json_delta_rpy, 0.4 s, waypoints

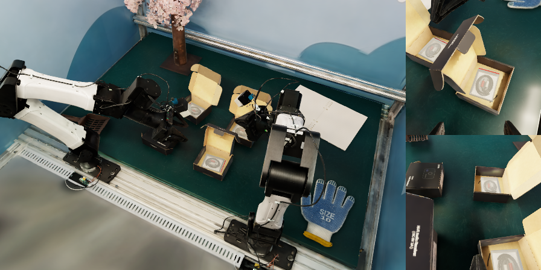R 295 -103 138, 17 86 -48, 99 -16 6, 0. L 164 29 153, 38 -71 -60, -90 -43 -5, 54. Camera -366 -309 899, 57 29 -77, 45 -89 0

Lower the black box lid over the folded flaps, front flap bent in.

{"right": {"position": {"x": -21.4, "y": -4.1, "z": -34.0}, "rotation": {"roll": 1.5, "pitch": 1.1, "yaw": 1.9}}, "left": {"position": {"x": 0.4, "y": 0.4, "z": 0.3}, "rotation": {"roll": 0.1, "pitch": 0.6, "yaw": 0.5}}}
